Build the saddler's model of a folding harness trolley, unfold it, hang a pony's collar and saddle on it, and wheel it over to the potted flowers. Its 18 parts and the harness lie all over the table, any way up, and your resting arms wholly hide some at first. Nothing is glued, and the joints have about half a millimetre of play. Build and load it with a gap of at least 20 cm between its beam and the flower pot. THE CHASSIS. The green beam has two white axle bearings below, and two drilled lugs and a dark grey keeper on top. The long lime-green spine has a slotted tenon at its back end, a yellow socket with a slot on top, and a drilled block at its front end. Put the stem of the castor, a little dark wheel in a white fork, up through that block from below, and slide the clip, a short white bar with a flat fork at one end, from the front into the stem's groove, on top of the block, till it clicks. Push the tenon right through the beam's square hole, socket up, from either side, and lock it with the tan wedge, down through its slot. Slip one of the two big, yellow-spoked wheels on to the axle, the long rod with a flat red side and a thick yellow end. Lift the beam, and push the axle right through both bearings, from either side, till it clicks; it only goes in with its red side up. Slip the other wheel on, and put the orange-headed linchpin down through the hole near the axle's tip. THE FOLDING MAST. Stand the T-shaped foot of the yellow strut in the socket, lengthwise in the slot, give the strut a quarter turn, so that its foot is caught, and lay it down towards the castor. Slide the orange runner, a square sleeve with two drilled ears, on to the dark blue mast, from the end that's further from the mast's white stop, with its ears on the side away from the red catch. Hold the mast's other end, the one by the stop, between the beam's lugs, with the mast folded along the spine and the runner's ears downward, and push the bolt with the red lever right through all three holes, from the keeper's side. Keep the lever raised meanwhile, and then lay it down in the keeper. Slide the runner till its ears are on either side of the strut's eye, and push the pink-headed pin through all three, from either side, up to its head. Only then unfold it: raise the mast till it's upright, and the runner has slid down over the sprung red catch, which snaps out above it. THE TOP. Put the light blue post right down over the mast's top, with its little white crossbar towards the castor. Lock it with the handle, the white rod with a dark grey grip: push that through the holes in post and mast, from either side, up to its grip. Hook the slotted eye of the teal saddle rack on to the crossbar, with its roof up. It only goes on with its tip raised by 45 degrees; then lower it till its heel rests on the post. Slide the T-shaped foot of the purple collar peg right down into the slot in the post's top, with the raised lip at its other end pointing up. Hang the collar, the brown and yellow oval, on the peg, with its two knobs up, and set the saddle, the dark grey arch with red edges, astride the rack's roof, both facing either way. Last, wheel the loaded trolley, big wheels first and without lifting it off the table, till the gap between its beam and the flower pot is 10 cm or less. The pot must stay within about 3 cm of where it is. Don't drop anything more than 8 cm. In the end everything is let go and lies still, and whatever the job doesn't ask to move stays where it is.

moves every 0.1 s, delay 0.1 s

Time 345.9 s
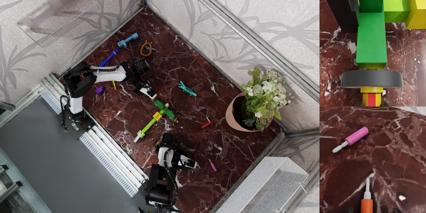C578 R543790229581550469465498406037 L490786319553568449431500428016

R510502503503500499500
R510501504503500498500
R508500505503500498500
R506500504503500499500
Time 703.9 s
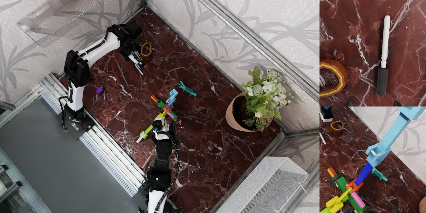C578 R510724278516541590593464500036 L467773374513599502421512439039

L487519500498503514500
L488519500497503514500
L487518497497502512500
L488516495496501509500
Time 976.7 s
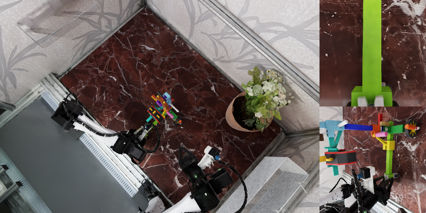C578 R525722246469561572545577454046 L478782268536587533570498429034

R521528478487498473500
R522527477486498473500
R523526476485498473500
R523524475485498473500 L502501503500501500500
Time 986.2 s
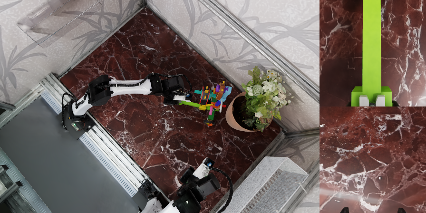C578 R541742224525591534580501440046 L527782314548586486476497403034

L498502502
L498501502
L498502501
L498501501
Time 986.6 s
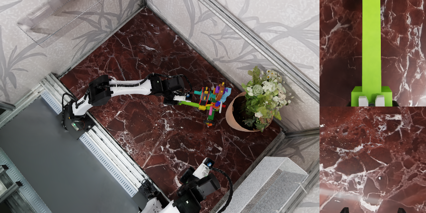C578 R541742224525591534580501440046 L527782314548587487476499403034

L498501501
L498501501
L498501501
L498501501
L498501501500500501520
L498501500500500501520
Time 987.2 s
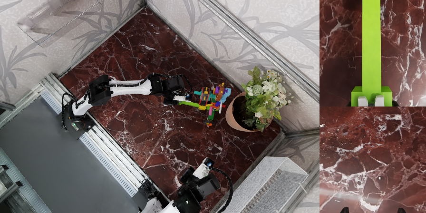C578 R541742224525591534580501440046 L526782314547587487476499403037

L501499501500499499513
L507494501500499496500
L508492501500499495500
L508492501500499495500
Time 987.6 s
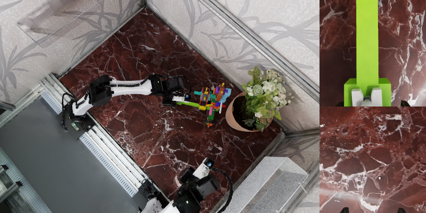C578 R541742224525591534580501440046 L524784314543589487476498403053

L507493501500499496500
L505493501500499497500
L501487503
L496481504500500498500
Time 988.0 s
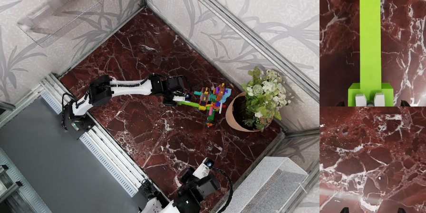C578 R541742224525591534580501440046 L526784314545588488476499403053

L492475505
L489468503
L478461506
L468457509
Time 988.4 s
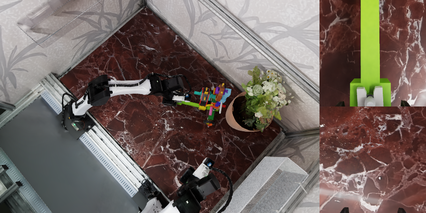C578 R541742224525591534580501440046 L525781314546588488476499403053

L459461511500497499500
L456465511500494500500
L456469510499492500500
L470478508500493500500
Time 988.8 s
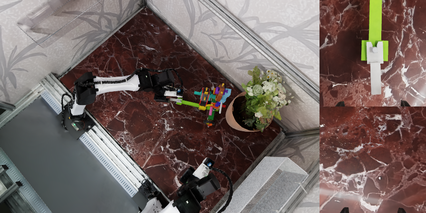C578 R541742224525591534580501440046 L513771318547588490479500402053

L469480510500491501500
L465481512500489502500
L457479514500487502500
L467480512500490501500
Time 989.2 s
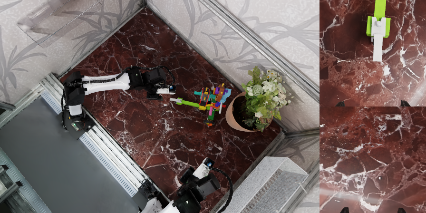C578 R541742224525591534580501440046 L503766320547588493487499401053

L467479512500489500500
L464482511500489501500
L455484512500487503500
L466484510500489502500
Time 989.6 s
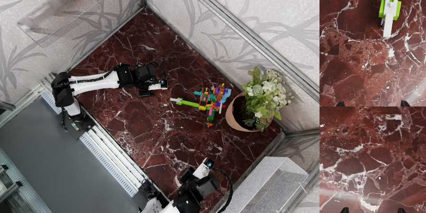C578 R541742224525591534580501440046 L493762323547588498497500400053

L466483511500489502500
L462486511500488502500
L452487513499486504500
L463487509500489503500
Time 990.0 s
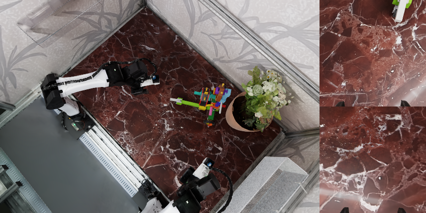C578 R541742224525591534580501440046 L484757327547588504508500400053

L464486509500489502500
L461489509499489503500
L451489511499487504500
L462489508499490503500
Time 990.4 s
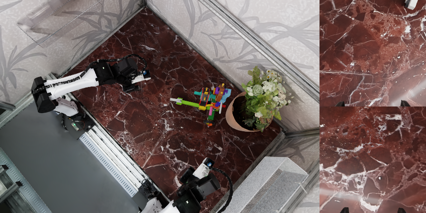C578 R541742224525591534580501440046 L474753330546588509519500402053

L462489506499490503500
L460492507498489504500
L451491509498486505500
L462492506499489504500
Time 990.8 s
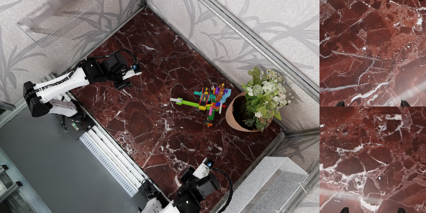C578 R541742224525591534580501440046 L463749334544589513529500404053

L461492504499490503500
L459494505498489504500
L451492508497487504500
L463493504498491503500
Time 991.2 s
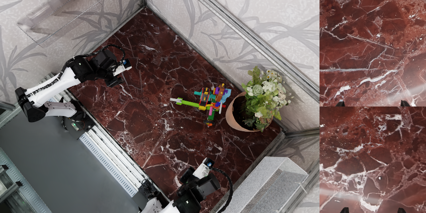C578 R541742224525591534580501440046 L452746338541589519541501409053

L465494501498492503500
L467495500498494504500
L465495502498493504500
L467495501498494503500
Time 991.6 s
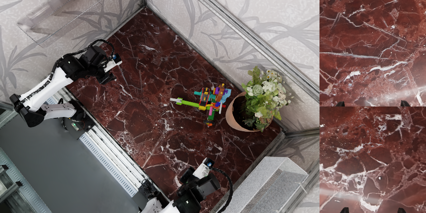C578 R541742224525591534580501440046 L442744341538590523551501414053

L475495498498497502500
L480496496
L484497495
L486497496
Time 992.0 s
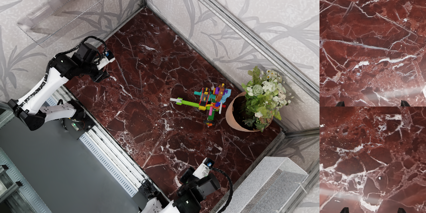C578 R541742224525591534580501440046 L435743343535590525556501417053

L487498496
L488498495
L488498495
L488498494
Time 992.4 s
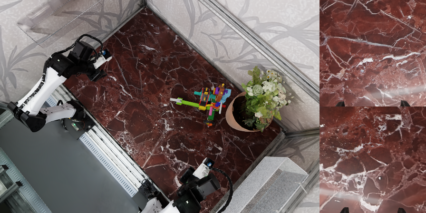C578 R541742224525591534580501440046 L431743344534591525557501418053

L491499494
L494499492
L497500492
L497499492
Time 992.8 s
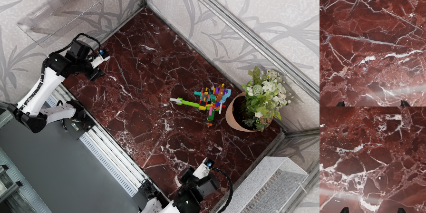C578 R541742224525591534580501440046 L430742344534591525556501417053

L497499493
L497499493
L497499494
L498499496
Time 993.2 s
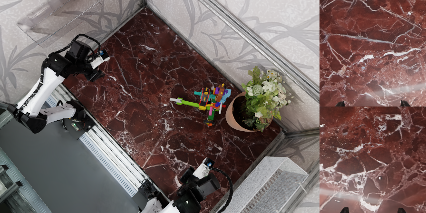C578 R541742224525591534580501440046 L429742343535591524555501416053

L499500498
hold
hold
hold
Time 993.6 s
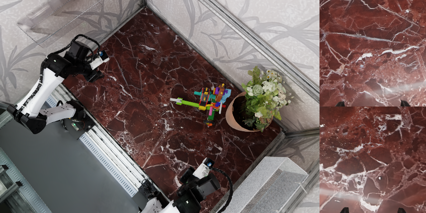C578 R541742224525591534580501440046 L429742342535591523554500416053

hold
hold
hold
hold
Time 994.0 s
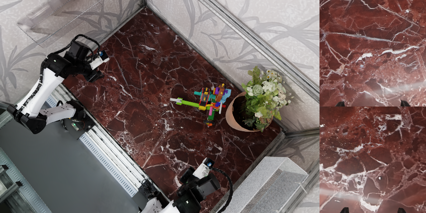C578 R541742224525591534580501440046 L429742342535591523554500416053

hold
hold
hold
hold
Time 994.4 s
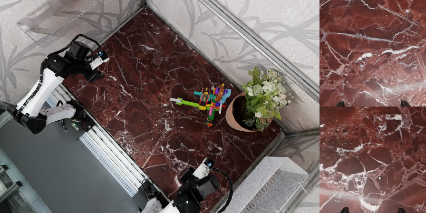C578 R541742224525591534580501440046 L429742342535591523554500416053

hold
hold
hold
hold
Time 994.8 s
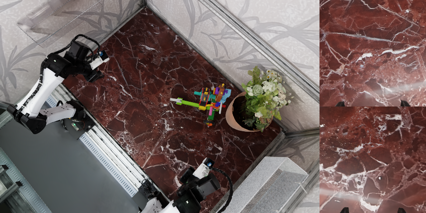C578 R541742224525591534580501440046 L429742342535591523554500416053

done
